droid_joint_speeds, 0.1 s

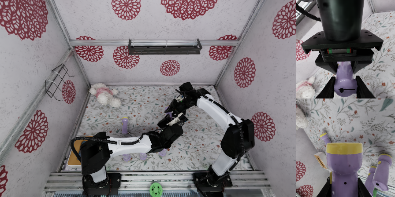R joints 21 100 88 -60 -34 50, 324 -77 198, 5 61 -79, -37 -72 -58, 37. L joints -69 98 65 3 -50 16, 277 -76 224, 91 -27 -30, -40 -69 -60, 37. Camera -131 53 888, 64 -1 -77, -1 -100 0

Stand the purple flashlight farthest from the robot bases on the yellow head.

[-0.11, -0.03, 0.14, -0.21, 0.03, -0.13, 0.37, -0.02, -0.01, 0.01, -0.02, -0.05, -0.01, 1.00]
